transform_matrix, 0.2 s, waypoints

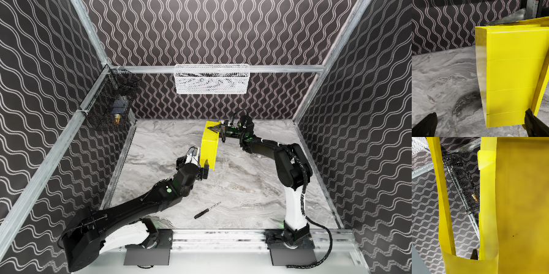R 462 39 233, 23 97 -3, -38 6 -92, 6. L 285 104 217, 90 -22 -37, -24 -97 -1, 93. Camera -122 57 889, 63 0 -78, 0 -100 0
right matrix: 0.897 -0.377 0.231 0.462 -0.224 0.064 0.973 0.039 -0.382 -0.924 -0.027 0.233; gripper: 0.006
left matrix: 0.353 -0.239 0.904 0.285 -0.101 -0.971 -0.217 0.104 0.930 -0.015 -0.367 0.217; gripper: 0.093

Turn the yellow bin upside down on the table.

right matrix: 0.905 -0.354 0.237 0.462 -0.226 0.074 0.971 0.039 -0.361 -0.932 -0.013 0.240; gripper: 0.000
left matrix: 0.346 -0.237 0.908 0.286 -0.098 -0.972 -0.216 0.104 0.933 -0.014 -0.359 0.218
